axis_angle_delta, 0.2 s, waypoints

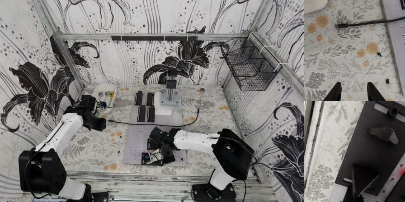R 162 -76 37, -3 17 -99, 97 25 1, 0. L 334 249 146, 32 -12 -94, -37 -93 -1, 38. Camera -128 -11 869, 65 -3 -76, -7 -100 -2

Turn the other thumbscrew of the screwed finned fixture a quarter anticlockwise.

right position: 0.1 0.1 1.0; rotation: -0.02 0.18 -0.98 25.5
left position: -0.1 0.0 -0.1; rotation: -0.76 -0.29 0.58 0.1; gripper: 3.8
